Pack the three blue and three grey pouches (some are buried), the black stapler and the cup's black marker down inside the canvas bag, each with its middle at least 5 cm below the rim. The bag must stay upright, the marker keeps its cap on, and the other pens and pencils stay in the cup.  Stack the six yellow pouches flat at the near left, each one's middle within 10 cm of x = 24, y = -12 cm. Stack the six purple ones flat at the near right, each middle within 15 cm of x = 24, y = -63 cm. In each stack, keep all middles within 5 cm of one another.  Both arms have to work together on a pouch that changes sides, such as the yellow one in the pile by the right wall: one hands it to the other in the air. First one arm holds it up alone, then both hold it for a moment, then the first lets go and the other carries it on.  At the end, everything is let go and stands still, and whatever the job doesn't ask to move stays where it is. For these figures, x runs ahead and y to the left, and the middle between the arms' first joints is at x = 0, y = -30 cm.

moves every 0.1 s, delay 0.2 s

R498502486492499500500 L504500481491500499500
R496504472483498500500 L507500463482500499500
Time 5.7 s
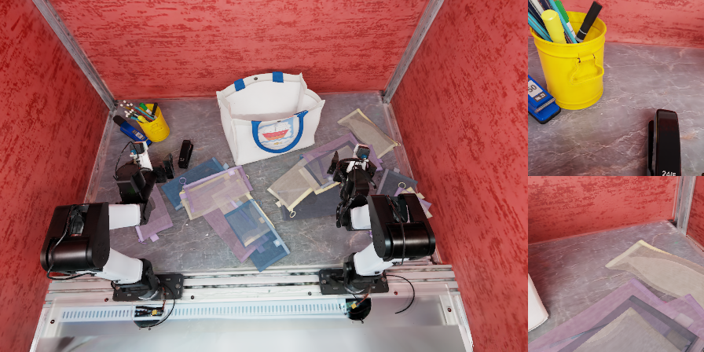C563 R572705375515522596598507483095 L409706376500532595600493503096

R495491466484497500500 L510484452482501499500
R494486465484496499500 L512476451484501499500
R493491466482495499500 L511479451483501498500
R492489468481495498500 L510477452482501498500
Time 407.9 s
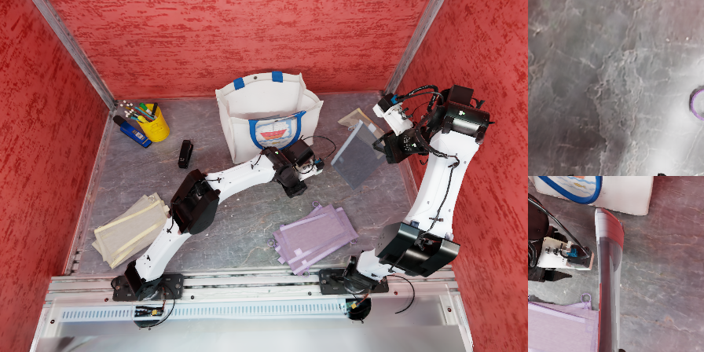C563 R571655351461581545582508557002 L529725355535593512540497408046

R474423500536478476499 L505490504503501497500
R466428516535473481499 L503497502
R460434529533470484499 L502500501
R454449548528467488499
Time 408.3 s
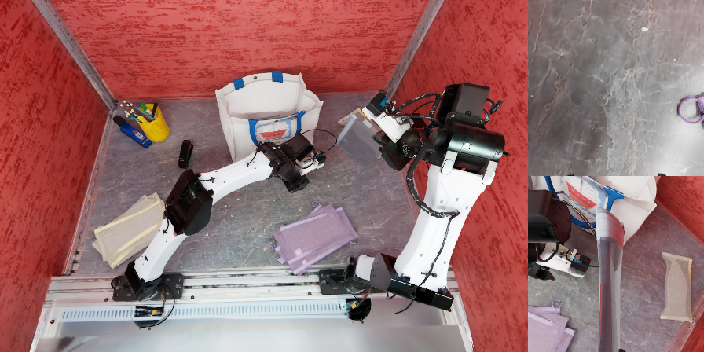C563 R560630342468568566563464569002 L530718356539591516539499408046

R449457562526466491499
R447475574521469493499
R447489580518472494499
R451504578514477495499 L499502499
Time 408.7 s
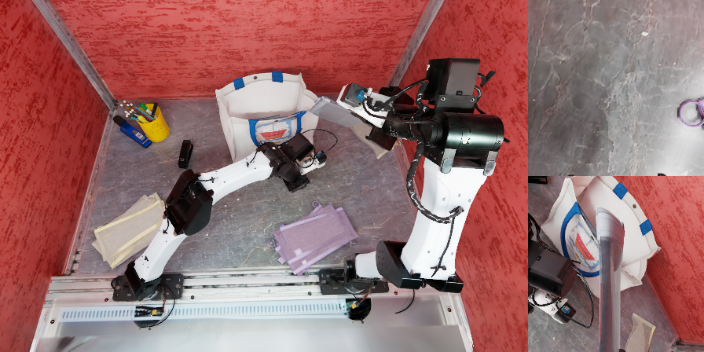C563 R543619353450559563533446577002 L531717357540590517539500408046

R454505571515480496499 L499502499
R461509563513484497499 L499502499
R465512559512486497499 L499501499
R473512550511490498499
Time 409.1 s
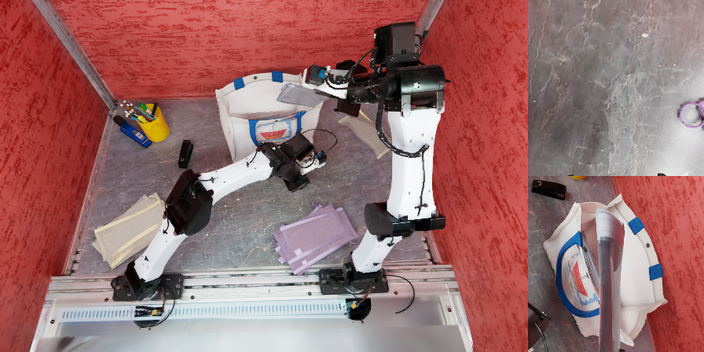C563 R528626372440562551514445583002 L531718357540590517539500408046

R478509542510492499499
R482512536508494499499
R484517535505495499499
R483528538502496498499
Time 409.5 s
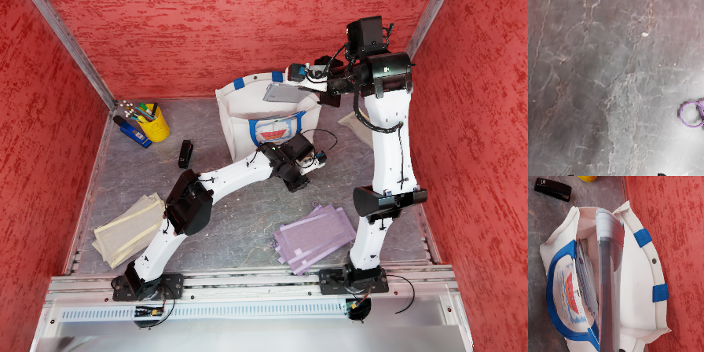C563 R522633380438564546507446584002 L531718357540590517539500408046

R482538542500496497499
R481544544500496496499
R482547546500497496499
R483547546501497496499
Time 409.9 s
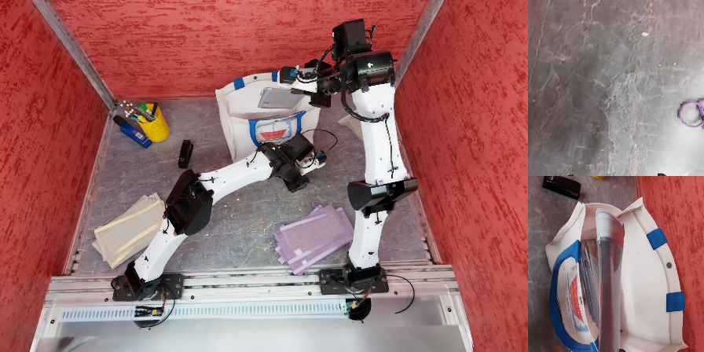C563 R517644385438569538502454589002 L531718357540590517539500408046

R483547546503497496499
R483546544504497496499
R483546543504498496499
R484543540504498496499
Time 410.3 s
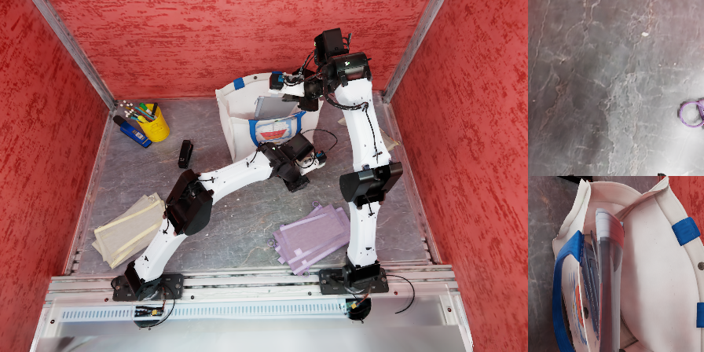C563 R514657391440574531498461592002 L531718357540590517539500408046

R486543536503498496499
R489536531503498497499
R490530525503498498499
R492521519503499499499
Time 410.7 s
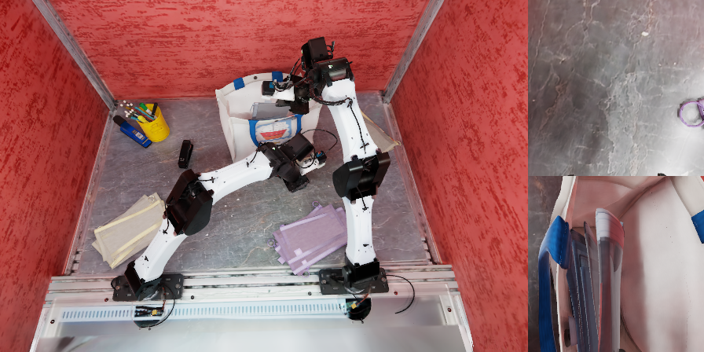C563 R510669398442577527495463593002 L531718357540590517539500408046

R493515516503499499499
R494512515503499499517
R495511515503499499517
R495511515504499500513
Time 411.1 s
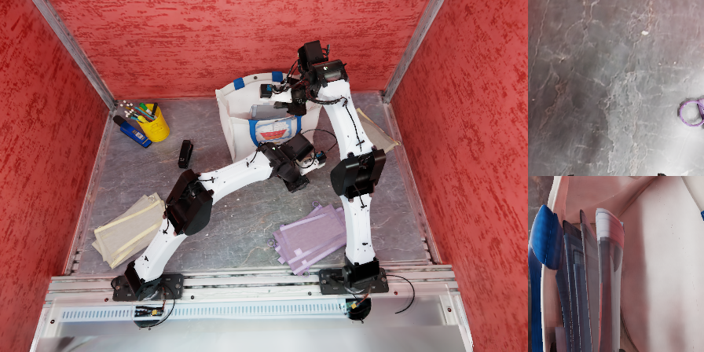C563 R509673400443578526494464593003 L531718356539590516539500408046

R495509517505499500500
R496507516505500500500
R497504513505500500500
R498499509504500500500
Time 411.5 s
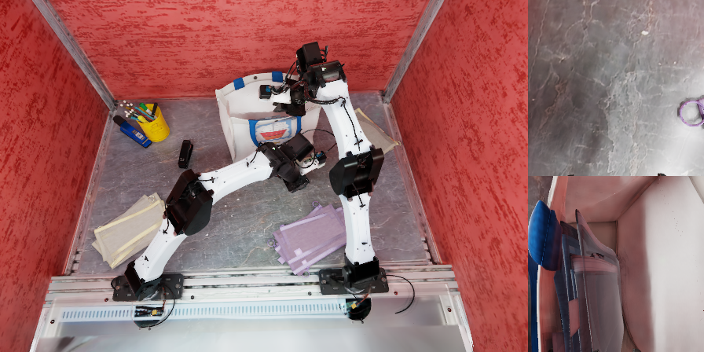C563 R508676400443578525494465593018 L531718356539590516539500408046

R499496506504500500500
R502478497506500502500
R504460491509500503500
R507445479511500504500 L500500502500497500500
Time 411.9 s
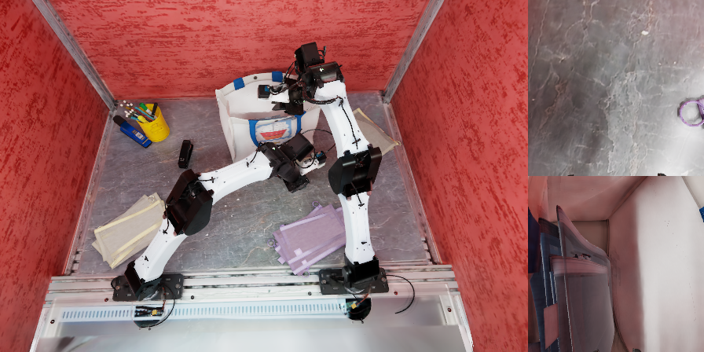C563 R508676403443577528494462592018 L531718356539590516539500408046

R511428470514500505500 L499500504500495500500
R514430458515500505500 L499481504502481497460
R514440453514500505500 L499462503505469494460
R514451451514501505500 L499447501507461491480
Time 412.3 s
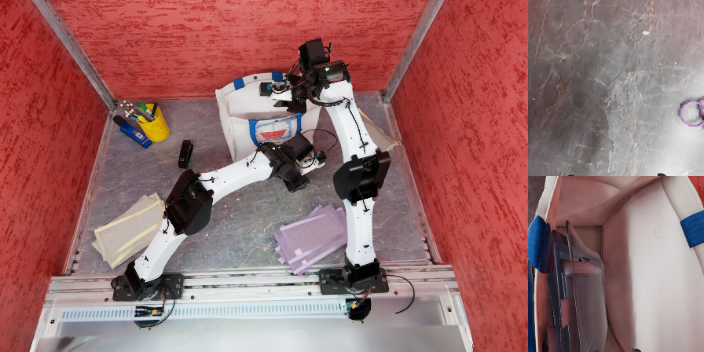C563 R509666399441574534495455589018 L530718357539590517541499409036

R512453456517502506500 L503438498509460489500
R530463489512515508540 L503442496510459489500
R548472520506528510540 L499449496510459491500
R564486544501538513521 L501449497511461490500
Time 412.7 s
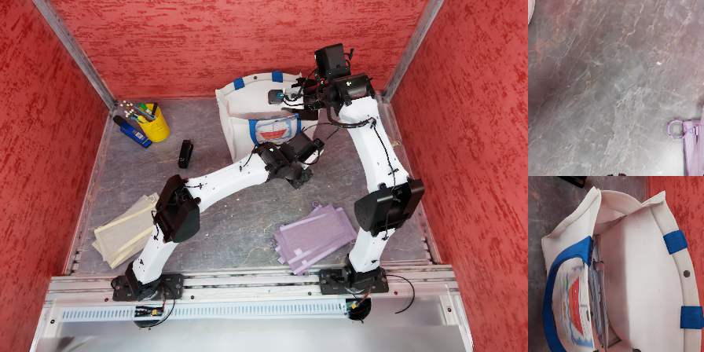C563 R514653383439567543497444583027 L530701355538586535567501426003

R574503550496542513500 L503444497512464488500
R573513545494542515500 L504458500509476490500
R570515542494541515500 L504478502505487494500
R570524539493541517500 L500501505502493500500
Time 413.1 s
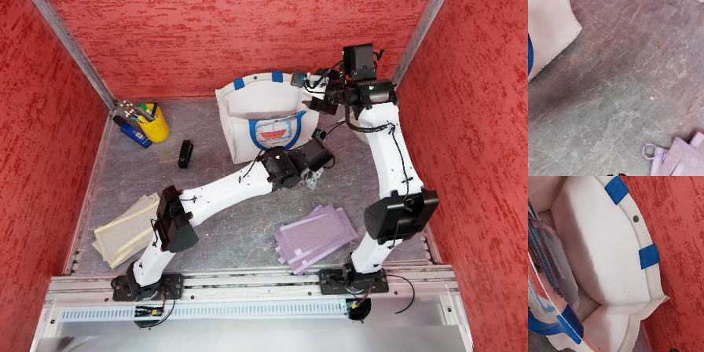C563 R535650396454561565534445576058 L534681351534575557588497452003

R571530538493542517500 L499507506501495502500
R570537533493542518500 L501506506501496501500
R569539531495542518500 L502507506501496501500
R566543527496542519500 L502508506501497501500
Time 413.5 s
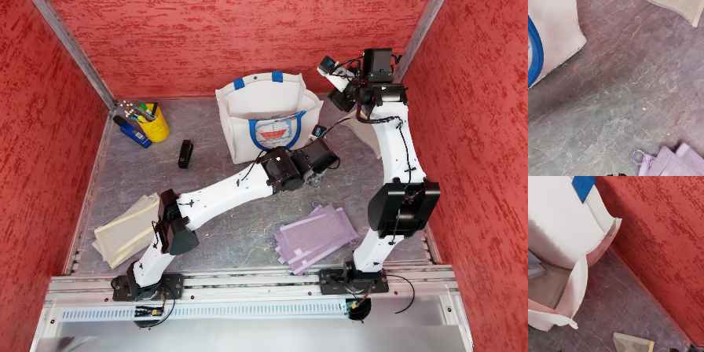C563 R554659406471562573565456563058 L534679351533575558589496455003

R565545525498542519500 L502508506501497501500
R563548522500543520500 L503510506501497501500
R561550520502544520500 L503510504
R559552518504544520500 L502510503
